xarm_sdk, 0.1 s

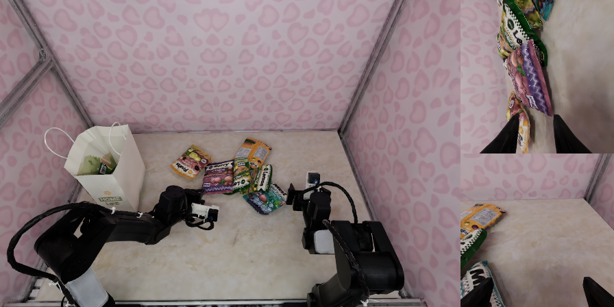R 383 -325 91, 94 -7 -32, -7 -100 1, 93. L 366 46 65, 71 -49 -50, -52 12 -85, 40. Camera -116 -66 880, 64 1 -77, -1 -100 -1
right.set_servo_cartesian([383.2, -324.7, 90.8, 177.6, -71.3, -2.0])
right.set_gripper_position(850)
left.set_servo_cartesian([365.7, 45.9, 64.5, -120.7, -9.7, -118.8])
left.set_gripper_position(364)

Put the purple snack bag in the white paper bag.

right.set_servo_cartesian([383.3, -324.7, 90.9, 177.6, -71.4, -2.0])
left.set_servo_cartesian([365.1, 34.4, 56.4, -118.6, -7.5, -122.7])
